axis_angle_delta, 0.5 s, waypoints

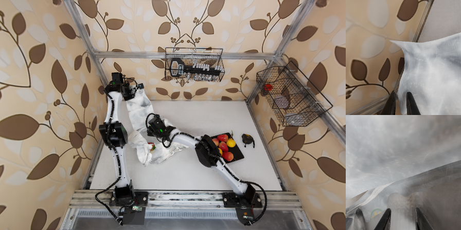R 415 231 36, 50 55 -67, 22 -83 -52, 29. L 602 344 223, 68 -20 -70, -72 -34 -60, 13. Camera -122 69 890, 62 0 -78, 1 -100 0

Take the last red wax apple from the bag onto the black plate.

right position: -0.3 0.5 0.4; rotation: -0.56 -0.62 0.55 7.2; gripper: 0.0
left position: 0.0 -1.0 0.4; rotation: -0.18 -0.37 -0.91 2.7; gripper: 0.0
